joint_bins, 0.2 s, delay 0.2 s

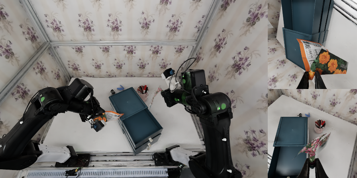R joints 16 69 115 -88 -8 -8, 208 -219 422, 67 35 -66, 47 -88 1, 8. L joints -50 76 106 -88 8 94, 152 83 344, 24 -48 -84, -49 69 -53, 9. Camera -140 -69 866, 65 -1 -76, -1 -100 0

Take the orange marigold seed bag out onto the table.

157 127 129 128 143 145 0 130 128 123 128 125 130 0
